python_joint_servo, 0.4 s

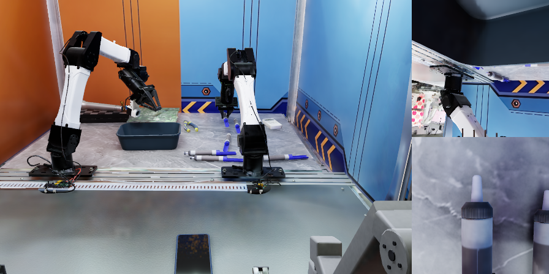R joints 7 137 114 -45 1 5, 551 -240 46, 39 4 -92, 4 -100 -3, 18. L joints -24 115 94 -76 51 -88, 281 41 157, -36 -68 -64, 91 -41 -8, 24. Camera -976 -165 491, 94 1 -34, 1 -100 0
right.servo_j([0.123, 2.387, 1.989, -0.785, 0.013, 0.080])
right.gripper.move(0.018)
left.servo_j([-0.413, 2.001, 1.645, -1.333, 0.893, -1.528])
left.gripper.move(0.024)

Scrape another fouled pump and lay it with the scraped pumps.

right.servo_j([0.118, 2.417, 1.957, -0.746, 0.044, 0.090])
right.gripper.move(0.000)
left.servo_j([-0.396, 1.973, 1.621, -1.284, 0.903, -1.517])
left.gripper.move(0.000)
